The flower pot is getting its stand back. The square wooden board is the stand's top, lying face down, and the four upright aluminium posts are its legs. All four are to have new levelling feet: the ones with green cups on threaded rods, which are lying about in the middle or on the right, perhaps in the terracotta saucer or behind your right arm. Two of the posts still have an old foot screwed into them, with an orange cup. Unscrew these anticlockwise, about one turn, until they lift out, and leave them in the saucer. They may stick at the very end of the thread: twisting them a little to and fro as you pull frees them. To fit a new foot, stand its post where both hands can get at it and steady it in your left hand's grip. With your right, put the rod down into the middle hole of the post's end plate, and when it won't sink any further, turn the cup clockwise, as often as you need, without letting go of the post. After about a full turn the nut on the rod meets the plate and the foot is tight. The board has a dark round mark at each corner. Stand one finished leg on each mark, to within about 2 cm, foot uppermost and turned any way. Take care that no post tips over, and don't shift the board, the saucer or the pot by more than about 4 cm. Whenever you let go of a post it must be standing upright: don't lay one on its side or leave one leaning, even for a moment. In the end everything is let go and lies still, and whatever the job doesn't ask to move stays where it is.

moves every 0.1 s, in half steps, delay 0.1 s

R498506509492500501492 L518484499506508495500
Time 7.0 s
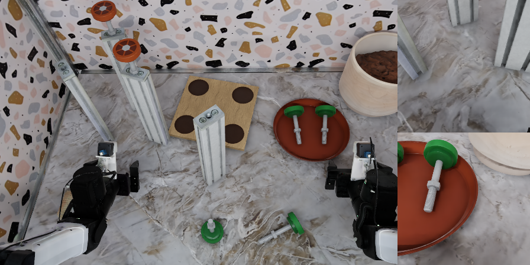C559 R583697339513545588599489491092 L430694345505547588599506491093

R498510519484502505492 L538468496513516492500
R495514536470504507495 L568438489526530485500
R496514549459506512500 L596408485537542478500
R490520550446506515500 L623376472548556469500
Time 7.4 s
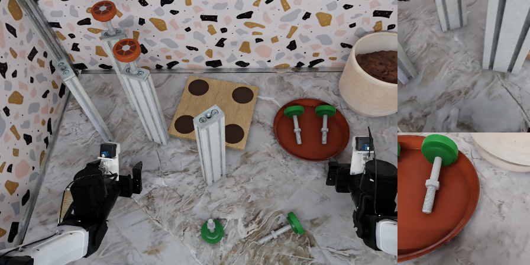C559 R583696345512554584599491491085 L437690344516541590598503481093

R489528542435508517500 L639356464555564463500
R486528535431510516500 L643348449555568463500
R484522531431510516500 L640346443553570462500
R485518524434510515500 L628350439550566467500
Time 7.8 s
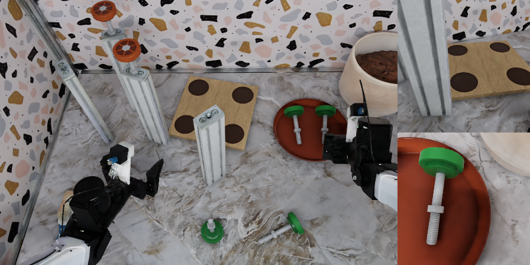C559 R581694358510573568599496490085 L458671338549514586587496451093

R486514519436512512500 L619354437547564468500
R485514514439512512500 L598370449539552474500
R483512512443510510500 L580378463535540476500
R484510508446510509500 L555410476525528484500
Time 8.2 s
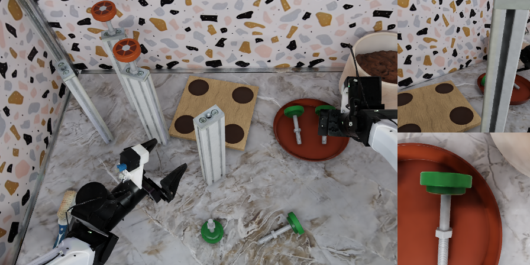C559 R580692369508587548599498486085 L474655330571493570570497429093

R485508506450510507500 L542436484517520488500
R486508502455510506500 L524460491509512492500
R484508498460510507500 L516470495508508493500
R485508494468508506500 L510474497506504495500
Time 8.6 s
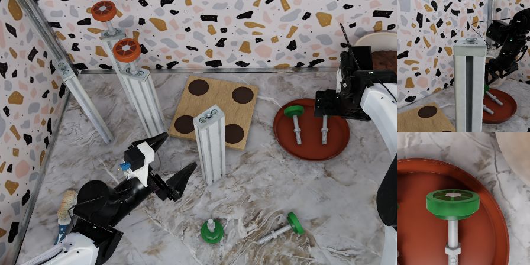C559 R579691376507594534598499482085 L479650329575488565565499424093

R485508496475506506500 L508476499506504495500
R488508493482504504500 L508476499506504495500
R490506497488502503500 L506476499505504494500
R489508494490500503500 L506478499504502495500
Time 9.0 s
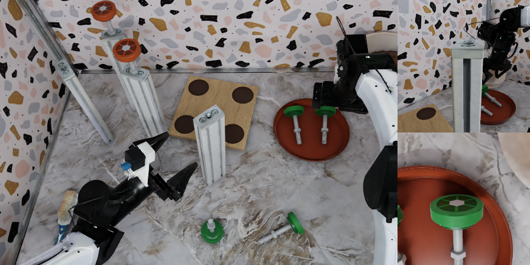C559 R578690379507596528598499480085 L479649329575486564565499424093

R490506497493500502500 L504484498
R491506496 L501492498
R491506496
R491508496
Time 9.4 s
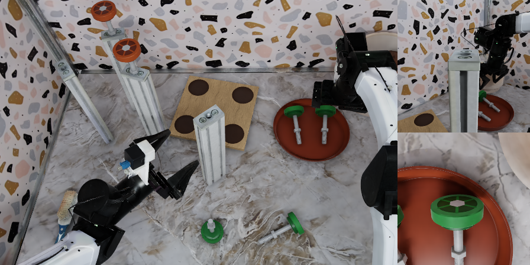C559 R578690379507596527598499480085 L480647329576485563564499423093

R491508496
R491508496
R491508496
R492504497
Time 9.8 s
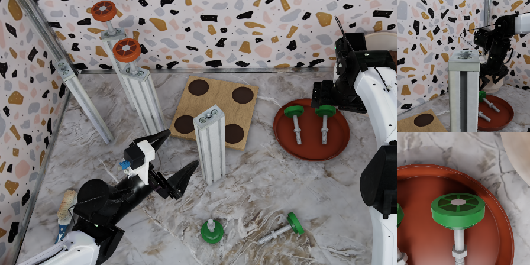C559 R578691379506597525598499480085 L480647329576484563564499423093

R496502499
hold
L500504500
L502504501
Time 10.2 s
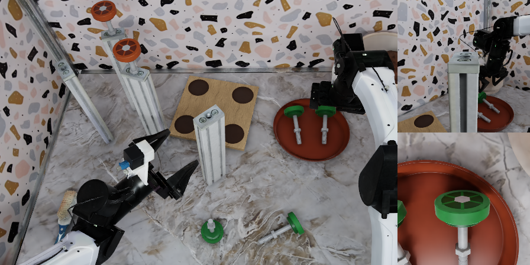C559 R577691378506597525598499480085 L480646328576484563564499423093

hold
L499504502
R504508511504502495488 L505504506500502500500
R506520519504502491488 L512504511
R508538533505502486493 L526504519500506500500
R511554546503504482500 L534502525503508500500
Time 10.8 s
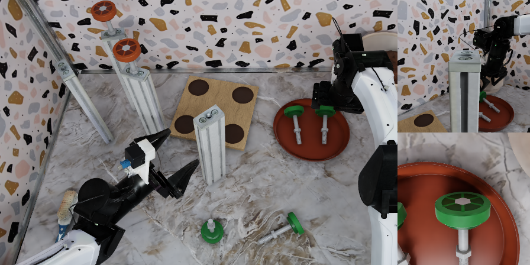C559 R577693380507597525598498480074 L481647330576485563564498423093

R514564548502504481500 L546500529504510498500
R516566542500504483500 L552502531507512498500
R516552522498504486500 L555504533507512498500
R515538514497502490500 L555508533507510498500
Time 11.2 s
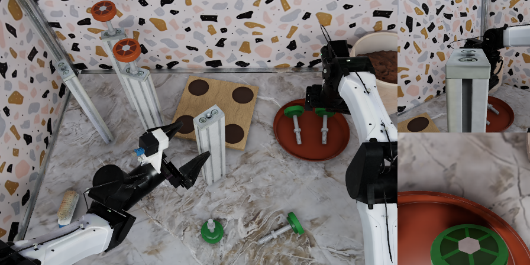C559 R577705386512596524598493479074 L488649336579486560560498420093

R513520510498502493500 L547506528504506498500
R510510510 L540506520504504498500
R510506503 L528504513
R511506496496502495500 L520504513
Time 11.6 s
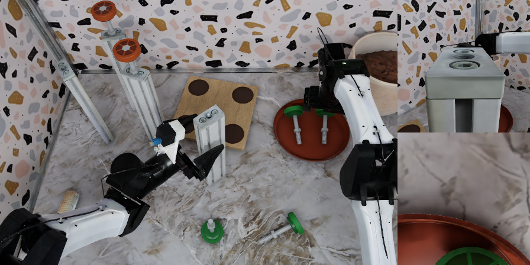C559 R578707389513596525597492479074 L495651340581486557557498418093

R510506493496502495500 L513504510
R511504496499502494500 L508504506503500500500
R511504496 L505504504
R511498498 L505504504
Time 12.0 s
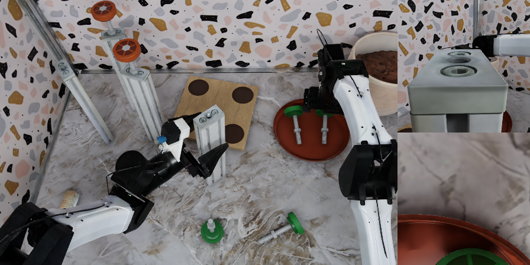C559 R578711387513597521597491479074 L496651341581485556557498418093

R510478507506502495500 L505504504
R508470513508502496500 L502504504
R506472512507500498500 L503506502
R504476508507500498500
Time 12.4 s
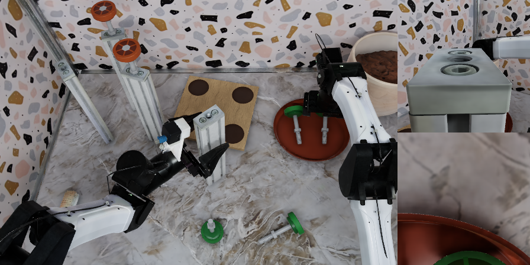C559 R579708389515596524597490478074 L497651341581485556557498418093

R502502494
R500514487494500501500
hold
R498496503
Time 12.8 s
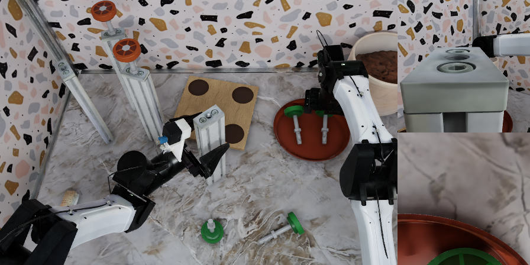C559 R579709388516596523597489478074 L497651341581485556556499417093

R499496502
R499496502
hold
R497498500
R497498500
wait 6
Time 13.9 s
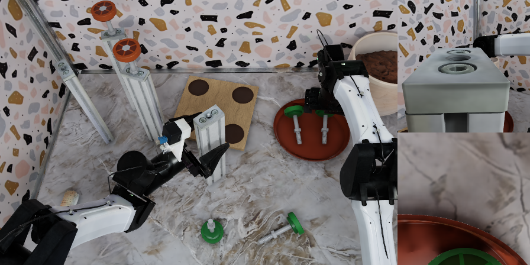C559 R579708388516596523597489478074 L497651341581484556557499418093

hold
R500500500500500500460 L500500500500500500460
R500500500500500500460 L500500500500500500460
R500500500500500500460 L500500500500500500460
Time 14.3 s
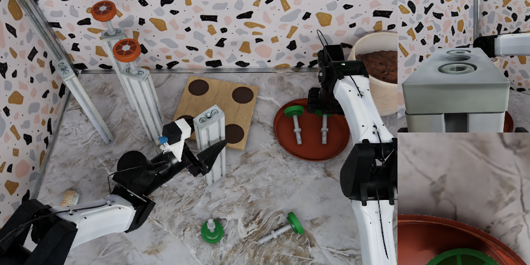C559 R579708388516596523597489478058 L497651341581484556557499418054

R500500500500500500460 L500500500500500500460
R500500500500500500460 L500500500500500500460
L500502500498500499470
L501500498498502499470
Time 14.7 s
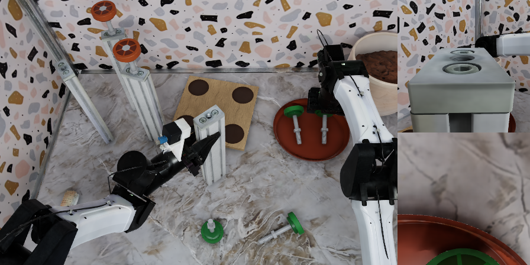C559 R579708388516596523597489478058 L497651341581484557558500418030

L501500498498502499470
R498486499502498501490 L496454492514502491490
R497470498504496501490 L490406487530500480490
R493436492511486506490 L484356478540500473490
R491404488514478511490 L478306469552498467490
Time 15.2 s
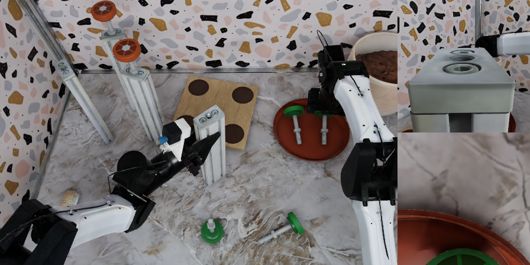C559 R578708386514596522597490479058 L497651341581484557558500418030

R483358480526458519490 L476272459555502466490
R475328476536444529490 L471240446559504464490
R467322460542434537490 L469232422561516465490
R454322461549430542490 L467246403558524469490
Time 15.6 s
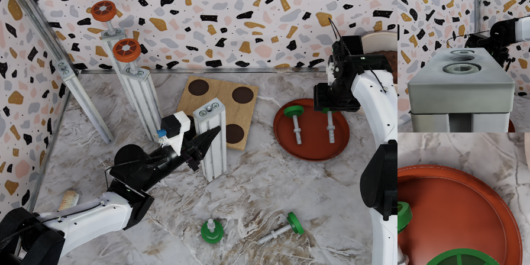C559 R576684378497594534600504499058 L497639340581480555556502417030

R427338461557428547490 L473296392552536477490
R404348465563428552490 L479342392549544484490
R381354466567430560490 L487390420547546488490
R369346472571432568490 L495414446548546489490
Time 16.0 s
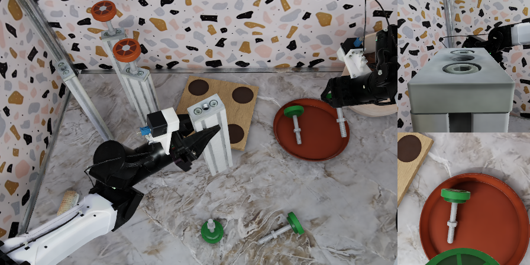C559 R567661368463578551592524530058 L498628330591476535537506407030

R361340469573432572490 L505432474547550490490
R360334460573432572490 L510444490546552492490
R369332445571430568490 L504436495547540488490
R373328430569426564490 L498426493548528483490
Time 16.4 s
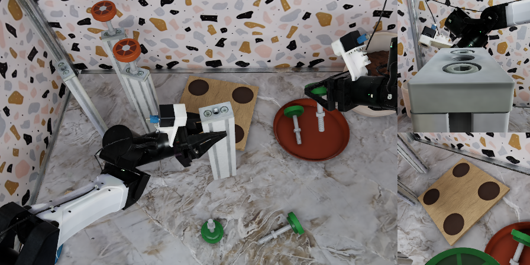C559 R549643361429544555570537561058 L503637334598481511512503401030

R384328411569424554490 L491414488548514479490
R397330398571422545490 L488410489547506478490
R411342389570426533490 L482410491542498477490
R421352386569430524490 L481412496538494479490
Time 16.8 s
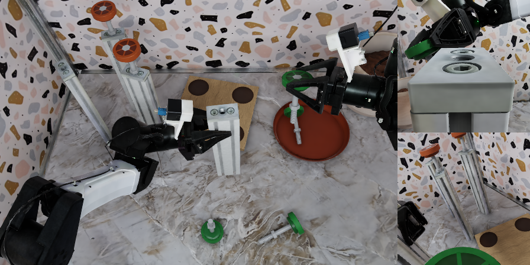C559 R533621349407508535536528589058 L505638335598480501502507400030

R437384403559444514490 L479410494536492479490
R451412421547456508490 L478410496536490479490
R467442448532472504490 L478408496534490478490
R478462466523482502490 L478408496534490478490
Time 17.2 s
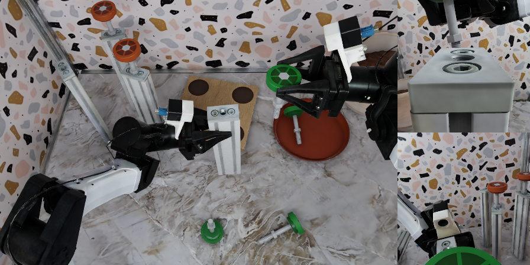C559 R524606336401496511510507599058 L505639335598480500502507400030

R486476485513490502490 L478426496537490478490
R491486496509496502490 L478442496540488477490
R495492504 L480460497537490478490
R494496508 L483478500529490482490
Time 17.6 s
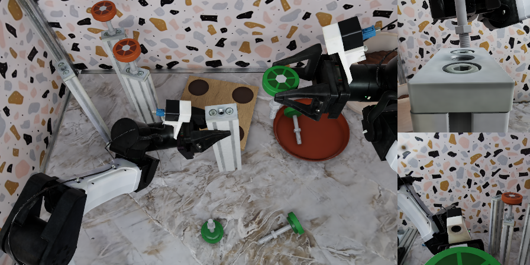C559 R523604333400496506506503600058 L504638335597477500502512401030

R496496509 L486486499521490486490
R496496509 L486484499517492488490
R497496508 L485482496516492489490
R498496509 L487484498513492492490
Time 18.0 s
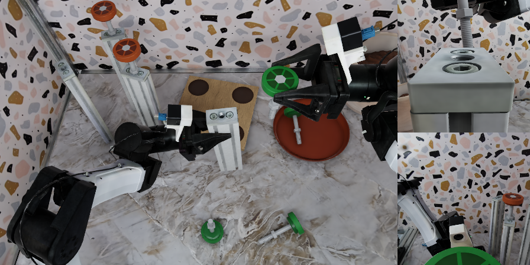C559 R523604333400495506506502600058 L505642336597478500502512401030

R499498512 L488492499509494494490
R499500512 L490498500504494498490
R500504510 L493514502497496500490
R500504507 L493528502491498506490
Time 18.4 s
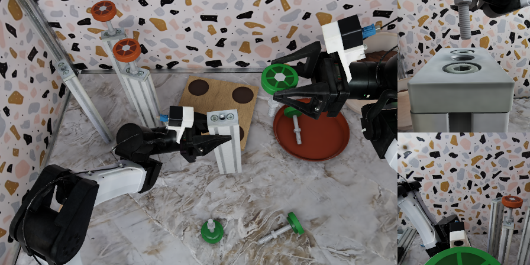C559 R522603334400495506506501600058 L505645336598480500502508400030

R499502504 L495538504488500509490
L494542501486500509490
L493522500494498505490
L491508498
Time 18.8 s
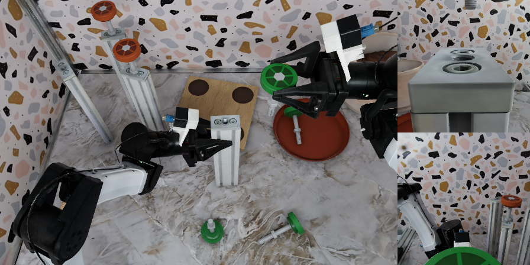C559 R522603334400495506506501600058 L505651336599484500500500400030

L491508498
L491508498
L491508498
L491508498
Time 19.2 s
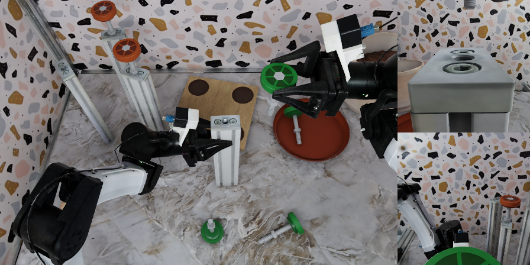C559 R522603334400495507506501600058 L505651336599484500500500400030

L493508500
L494508501
L496508502
L496508502
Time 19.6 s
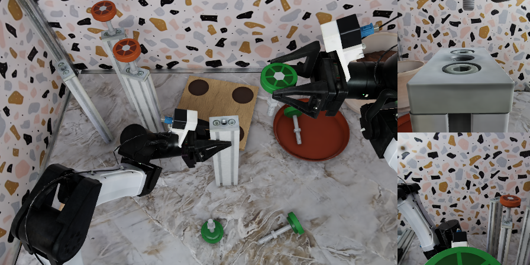C559 R522603334400495507506502600058 L505651336599484501501501400030

L497508500
L497508500
L499508502
L499508502
L499508502
L499508502
L499506502
L500506503
L502506501
L502506501
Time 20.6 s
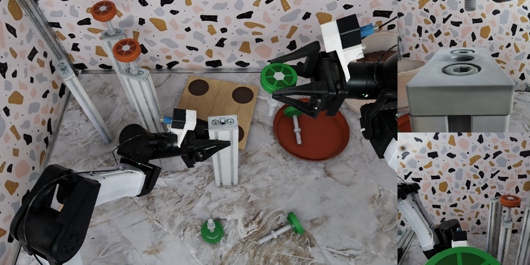C559 R522603334400495507506501600058 L504651336599484502502500400030

L502506501
L502506501
L502506501
L502506501
L502506501
R494482501499508504490 L502506501
R488462503497516508490 L502506501
R479434504496528515490 L502504501
R474406501498538519490 L502504501
R468400493504532515490 L502504501
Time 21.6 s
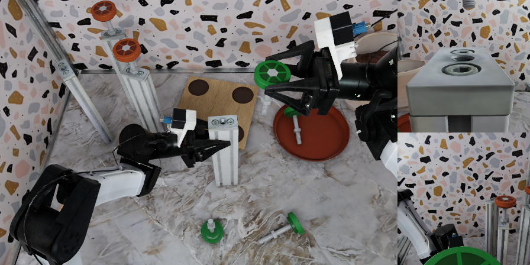C559 R518601336402492516515508599058 L504651336599484502502500400030

R462406491509524512490
R449460492512492501490
R438514493513466490490
R435564497515440484490
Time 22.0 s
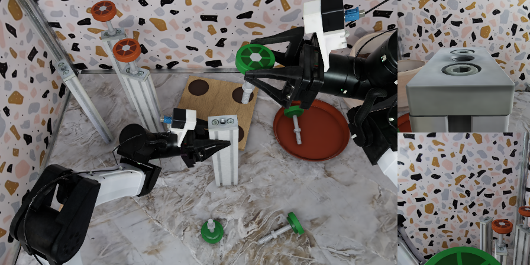C559 R509591334402488516516503599058 L504651336599484502502500400030

R436594492514424478490
R450580483514432485490
R468546473516446492490
R487508468518468499490
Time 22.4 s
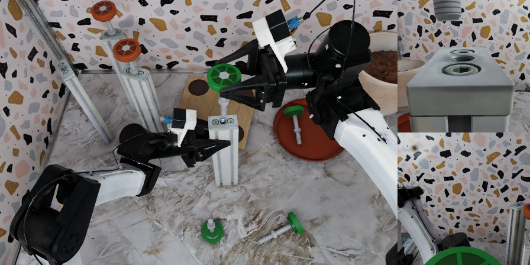C559 R499610339401496486486507599058 L504651336599484502502500400030

R499486472520484500490
R504480478516492499490
R504484485510496500490
R504482485507496500490
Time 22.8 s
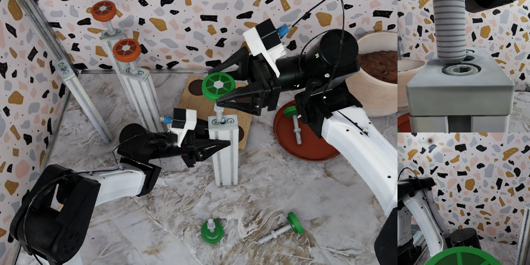C559 R498611337402496481481503598058 L504651336599484502502500400030

R505482484507496500490
R505482484507496500490
R505482486507496500490
R505482486507496500490
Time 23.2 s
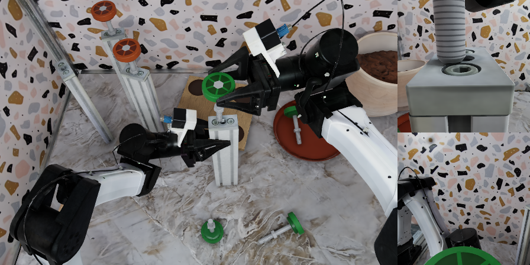C559 R498611337402497480480502598058 L504651336599484502502500400030

R504482488504498501490
R504484491
R503486492
R502488494
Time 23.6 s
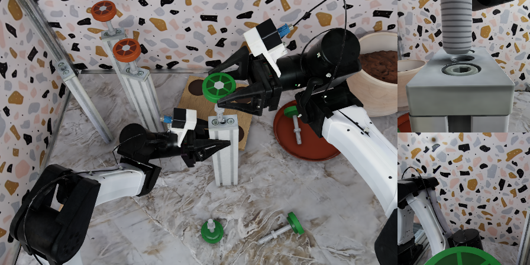C559 R498609336402497479479501598058 L504651336599484502502500400030

R502492497
hold
hold
R500502503
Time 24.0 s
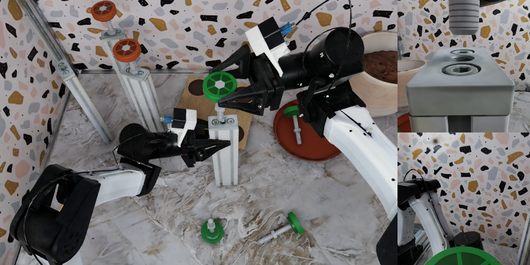C559 R499608335402497479479500598058 L504651336599484502502500400030

R499504504
R499504504
R500504503
R500504503
R500502503
R500502503
R500502503
hold
R503502502
R507502500500500500490
R510502500
R507508500
R508512503
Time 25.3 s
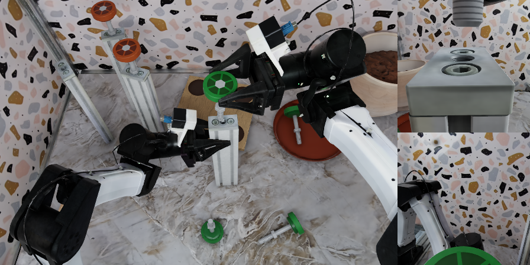C559 R499607334402496478479499598058 L504651336599484502502500400030

R505516506
R502520507
R501522508
R501524508
